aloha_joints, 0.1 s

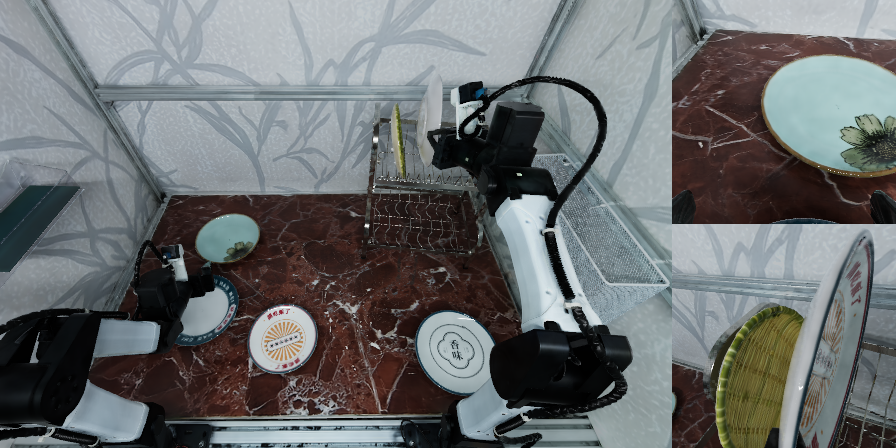R joints -4 96 104 -25 -28 -1, 499 -266 426, 89 39 -25, 38 -92 -11, 6. L joints 2 91 21 47 -7 -3, 384 334 85, 90 14 -41, 15 -99 0, 94. Camera -49 -59 799, 64 0 -77, 0 -100 0
[0.038, 1.590, 0.364, 0.829, -0.120, -0.046, 1.00, -0.075, 1.673, 1.818, -0.428, -0.490, -0.020, 0.06]

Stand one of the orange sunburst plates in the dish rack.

[0.038, 1.590, 0.364, 0.829, -0.120, -0.046, 1.00, -0.073, 1.646, 1.766, -0.382, -0.516, -0.019, 0.00]
